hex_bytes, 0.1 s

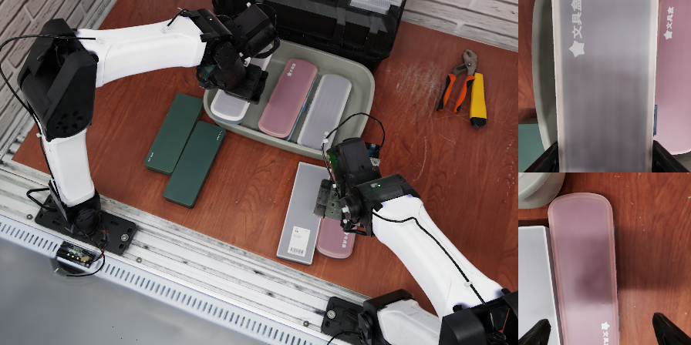R 183 826 296, 11 95 30, 96 -2 -28, 87. L -45 792 552, 10 95 31, 93 2 -36, 74. Camera 898, 0 91 41, 100 0 0

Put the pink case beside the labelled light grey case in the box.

7DE8108107F97EF7FE00081B8098158008008004A3
